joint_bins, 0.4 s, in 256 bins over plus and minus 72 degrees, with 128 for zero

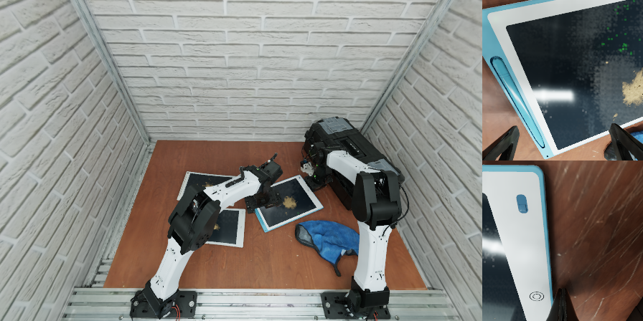R joints 6 128 99 -60 4 -17, 428 -269 14, 1 -7 -100, 39 -92 6, 0. L joints -43 126 101 -53 7 -56, 324 -38 41, 4 -23 -97, 19 -95 24, 91. Camera -53 65 800, 64 0 -77, 1 -100 1

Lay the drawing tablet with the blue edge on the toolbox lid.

128 128 128 128 128 128 0 128 129 127 129 128 129 251
